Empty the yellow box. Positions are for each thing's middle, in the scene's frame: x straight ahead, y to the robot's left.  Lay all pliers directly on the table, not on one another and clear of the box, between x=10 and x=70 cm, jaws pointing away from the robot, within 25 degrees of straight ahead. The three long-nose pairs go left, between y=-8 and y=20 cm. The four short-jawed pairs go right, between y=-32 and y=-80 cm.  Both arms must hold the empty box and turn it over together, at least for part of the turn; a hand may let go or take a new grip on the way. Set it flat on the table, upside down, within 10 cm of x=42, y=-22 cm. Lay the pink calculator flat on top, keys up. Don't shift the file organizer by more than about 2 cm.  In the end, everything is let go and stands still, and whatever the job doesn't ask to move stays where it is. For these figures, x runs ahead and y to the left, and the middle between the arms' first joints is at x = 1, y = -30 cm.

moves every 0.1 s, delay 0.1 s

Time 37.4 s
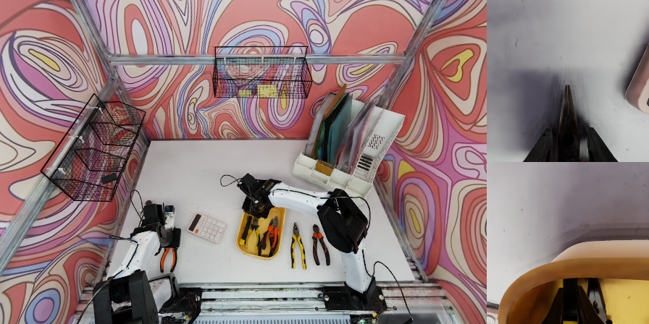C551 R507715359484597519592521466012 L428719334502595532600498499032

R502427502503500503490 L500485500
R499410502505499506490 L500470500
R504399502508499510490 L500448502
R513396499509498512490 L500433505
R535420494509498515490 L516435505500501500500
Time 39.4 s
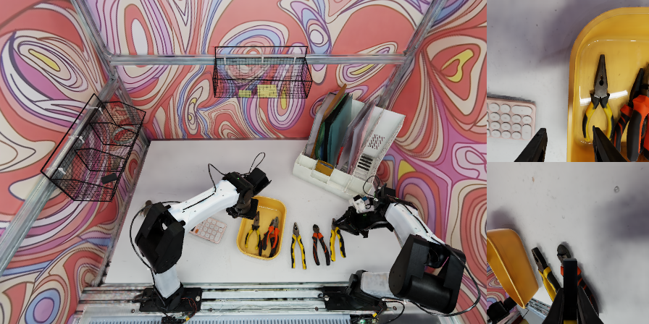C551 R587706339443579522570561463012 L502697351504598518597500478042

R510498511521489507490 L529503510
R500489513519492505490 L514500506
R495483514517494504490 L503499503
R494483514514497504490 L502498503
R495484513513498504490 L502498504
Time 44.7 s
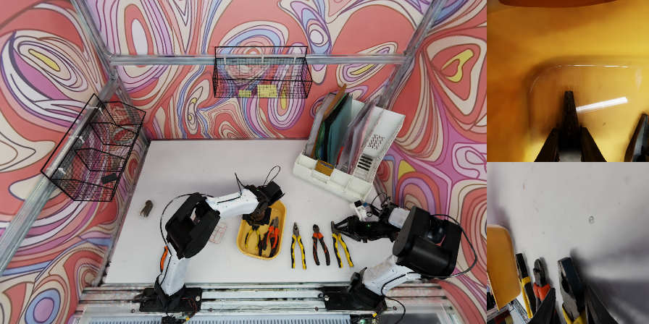C551 R589716342435569531568571482029 L511719353505598518597500477020

R516485492 L505446504
R518473494500497491500 L506429506503500498490
R517465497501494483500 L504416505503499498490
R508455500499489472500 L487419512503498498490
R501450501496487465500 L470426519503496498490
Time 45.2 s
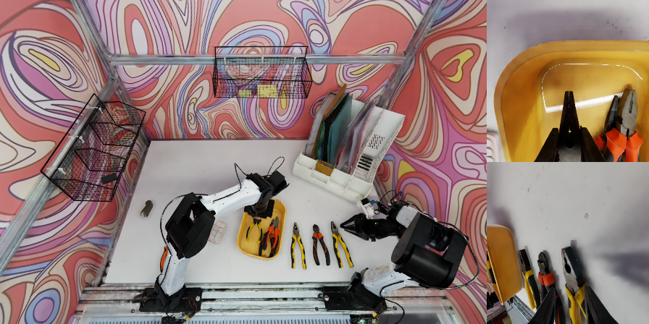C551 R593706341443577529577562484029 L513701355504598517597500477020

R480457498493493466500 L451448527502495499490
R465468493491501470500 L439463537502494499490
R452484487490510478505 L440472541504495498490
R450491491492517484505 L444475541505496497490
R450494498496521487505 L447476540506497496490
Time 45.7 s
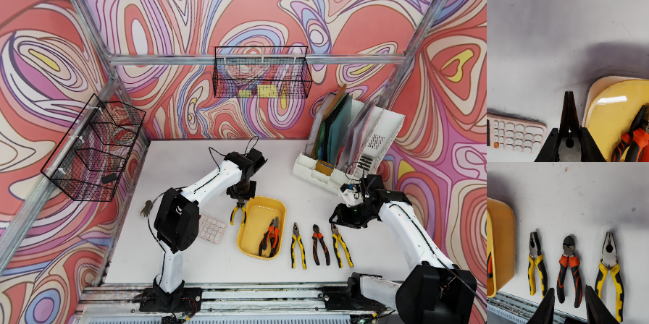C551 R573693337469594515594533494033 L491696369499599514599502488020

R447493504499523489500 L448478541507498496490
R444492508502524491500 L449484544507498496490
R441492513504524492500 L451490546507498497490
R438497514505524494500 L455501547507499497490
R436501515506523494500 L457511548507499498490
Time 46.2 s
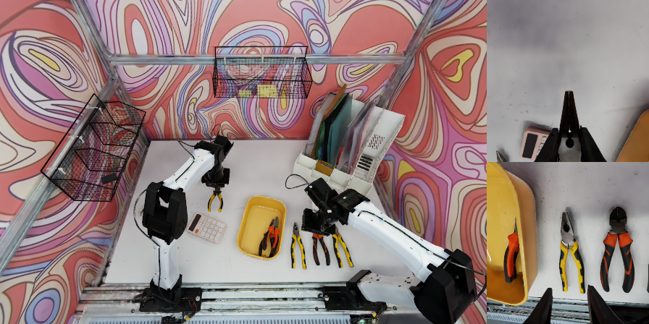C551 R548693331484598510596518480034 L467698383499599513600501497020

R434504515507521496500 L459517546507499498490
R432506514507520497500 L459518547508499498490
R440506514507517498500 L466512544509500498490
R448504513507515499500 L471506542510500499490
R468500514507512500500 L485493534510501499490
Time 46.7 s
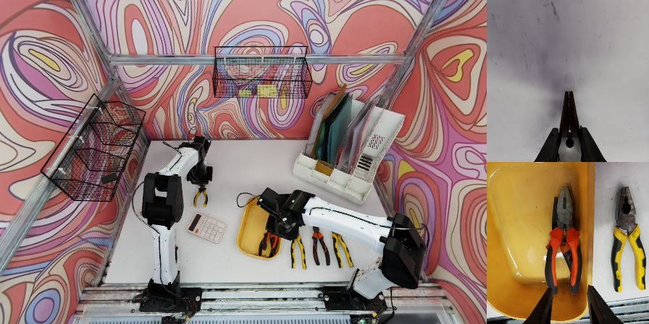C551 R523698331493599511593510466034 L450713394499599511600501501020

R484497514507509501500 L495484526510502499490
R494496513507506501500 L501479520509502499490
R495496513507503501500 L502478517508501499490
R495496512506502500500 L502478516508500499490
R495496512506501500500 L502479515508500499490
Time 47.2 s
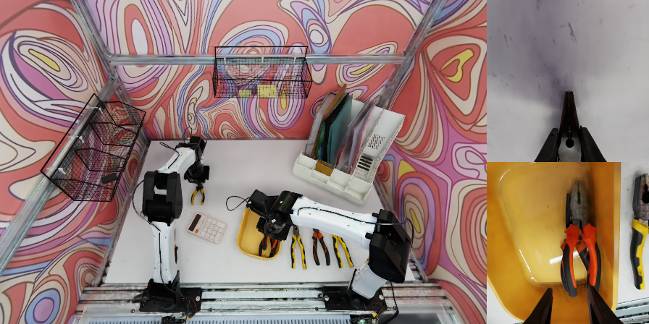C551 R520698331494599513591511460034 L448713397500599513600500500020

R495497511505501501500 L501482512506500499490
R496499507504500501500 L501486507504500500490
R497500504 L500489505503500500490
R498501502 L500493501
L499495499
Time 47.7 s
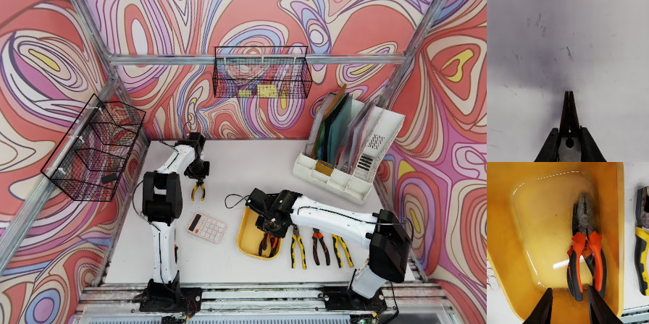C551 R519697334494598518591513460034 L449710401501598518600499500020

L500495499
L499495499
L500495499
L500495499
L500496500
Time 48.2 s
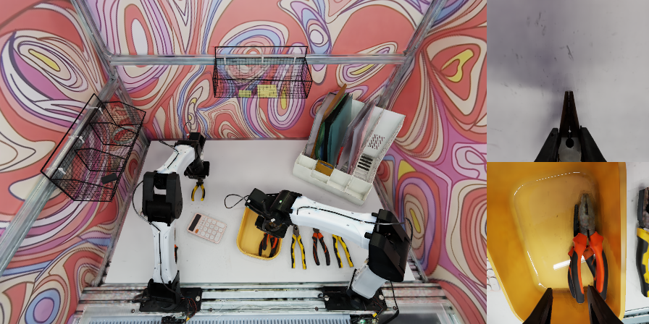C551 R519697334494598518591513460034 L449710400501598518600499500020

L500498500
hold
hold
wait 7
R504506495499500500493 L499511500
R508511491499499500493 L499521499
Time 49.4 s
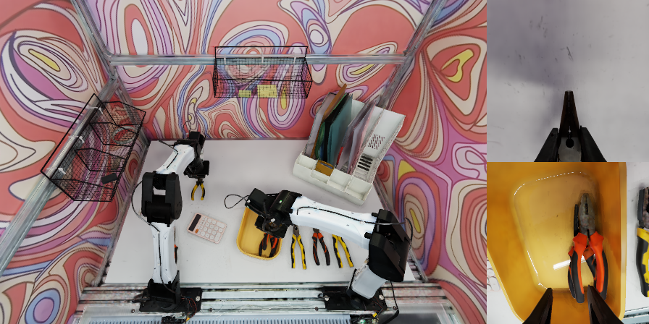C551 R519697334493598518591513460033 L449709400501598519600499500020

R507519491499499500495 L500528499
R503520494 L500531501
R497516500502500503500 L500527504
R494515502502500503500 L500526505
R494515503501500503500 L500523503
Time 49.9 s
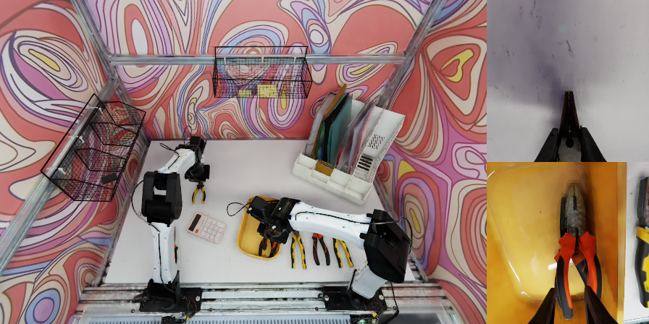C551 R521706332495598517591511461028 L449715400501598520600499500020

R496516502 L500520502
R497517502 L500518501
R498516501 L500518500
R497514502 L500518499
R497513502 L500518498
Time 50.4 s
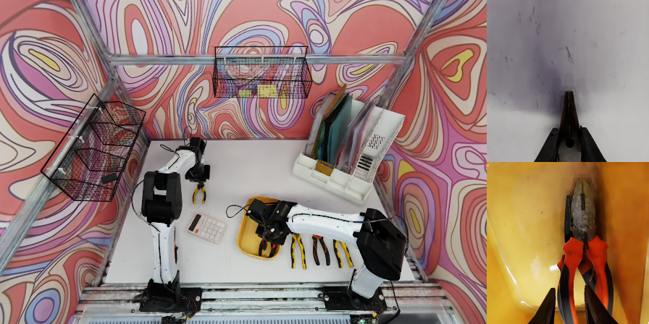C551 R519710333494598518591513461028 L449716401501598521600499500020

R498510501 L500517498
R500507500 L500512498
R501505499 L500505499
R502505499 L500503499
R502505499 L500503499
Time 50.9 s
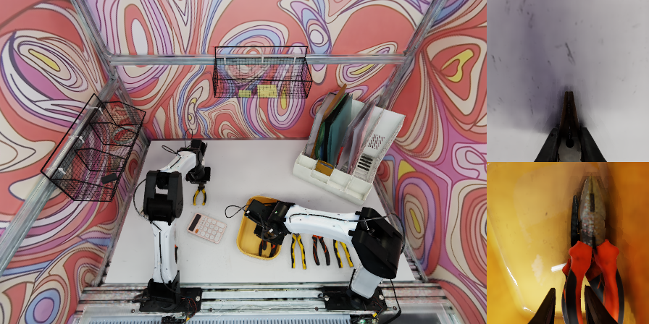C551 R518711333493598518591514461028 L449719400501598519600499500020

R503505498 L500503499
R503504499 L500503499
R502503499 L500503499
L500502499
L500503499
L500502499
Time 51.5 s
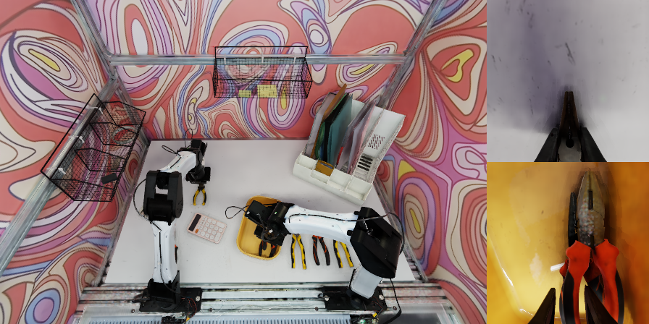C551 R518713333493598517591513461028 L449719400501598519600499500020

L500502499
L500502499
R500500500501500500471 L499502499500500500516
R500500500501500500471 L499502499500500500516
R501500500500500500486 L500502499500500500514
R501500501500501500486 L498503497
R501500500500501500486 L498502497
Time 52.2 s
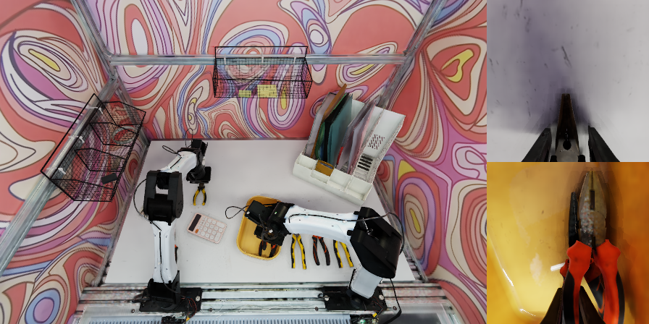C551 R518713333493598517591513461015 L449719401501598520600499500034

L498503497
R499491502503501492490 L498503497
R498482504506501485490 L498502497
R497468507509501477490 L498488497
R497456508512500474490 L498474497
R506439507512500475490 L498452497
R517428503510500475490 L499430500
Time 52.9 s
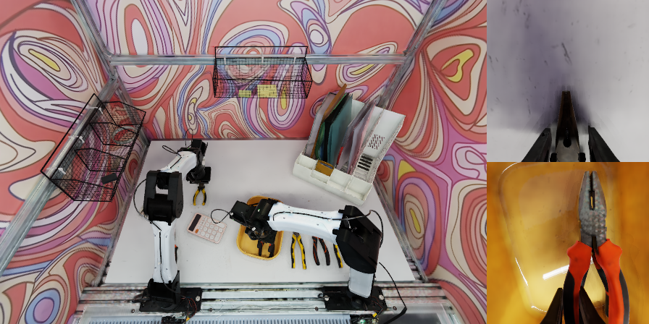C551 R512704334511597523592499462015 L449718399501599517600499500034

R542431498507499475490 L510420495502501500500
R560438495506497474490 L520420482502502499500
R582460491503495476490 L536439463500504499500
R590469491503493481490 L550451454500506498500
R593476492502491486490 L557463451502506498506
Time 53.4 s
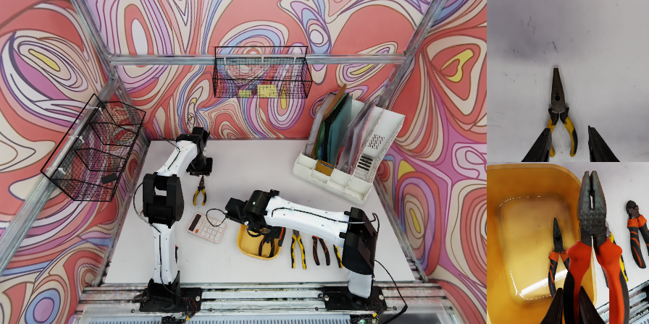C551 R528690330531591526591479464015 L458699395502599517600498495034

R589480497503491489490 L556471453502505498506
R582485500503489490490 L554476456503504497506
R578488500504488490490 L552475460505503497500
R575491501504488491490 L553475461506502496500
R575493502504487491490 L554474463507502496500
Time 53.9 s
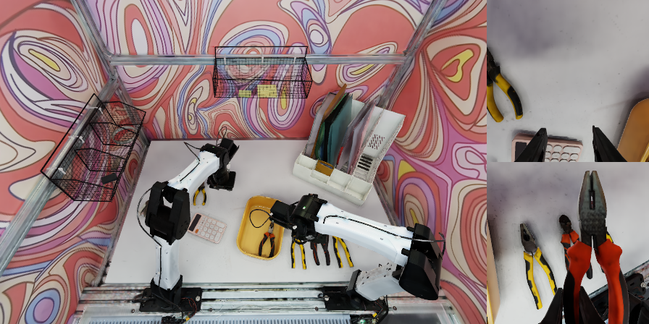C551 R562689326538589525591470470015 L482698375505599512598497482042

R574500502503487490490 L554477464507502496500
R572507502503487490490 L554481463506501496500
R568516503503486489490 L552485463505501495500
R564522504503486490490 L552487464505500495500
R560526507504485490490 L552489465505500495500
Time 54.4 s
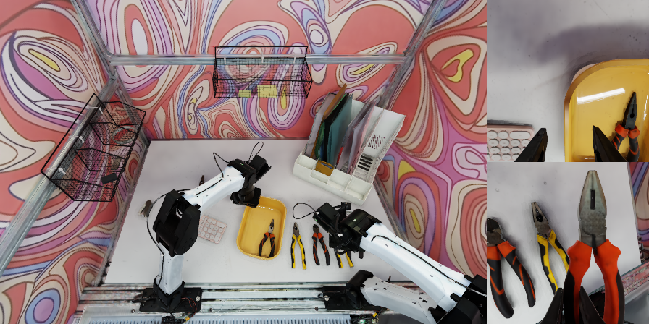C551 R592697321541588525590464475015 L505699357507599512596496473042

R558526510504485490490 L553491466505500495500
R549520514504484491490 L546493471504499496500
R539513518505483492490 L539496478503499497500
R521500524506482494490 L524492492503497497500
R509492526507484495490 L513487502504496496500
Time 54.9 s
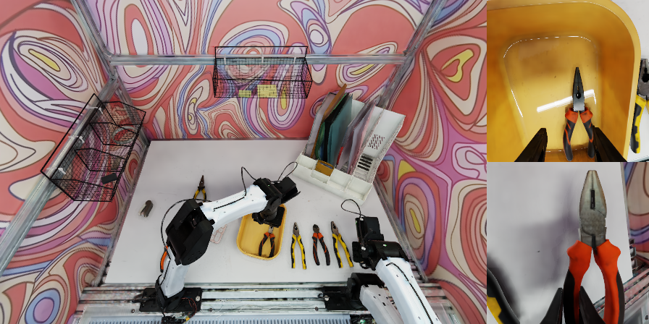C551 R612712315545586523589458480015 L523702342510599512594495468042

R502485527508487496490 L505484507504496496500
R502485522509492496490 L504483507504497497500
R502486518508496497490 L503483507504498497500
R503486516508498497490 L503483506504498497500
R502488514507499498490 L502485505503498498500
